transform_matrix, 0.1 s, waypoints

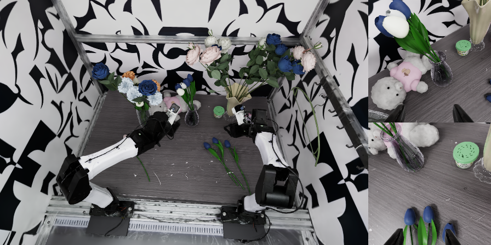R 378 -246 178, 54 49 -69, 45 -85 -26, 42. L 366 31 260, 83 -36 -41, -48 -84 -23, 48. Camera -164 -40 997, 56 3 -83, 5 -100 0
right matrix: 0.713 0.450 0.538 0.378 0.168 -0.855 0.491 -0.246 0.681 -0.260 -0.685 0.178; gripper: 0.042
left matrix: 0.266 -0.483 0.834 0.366 -0.393 -0.845 -0.363 0.031 0.880 -0.231 -0.415 0.260; gripper: 0.048

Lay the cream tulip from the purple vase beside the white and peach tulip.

right matrix: 0.391 0.642 0.660 0.390 0.142 -0.751 0.645 -0.230 0.909 -0.158 -0.385 0.259; gripper: 0.043
left matrix: 0.299 -0.149 0.942 0.400 -0.074 -0.988 -0.132 0.024 0.951 -0.030 -0.307 0.283; gripper: 0.049
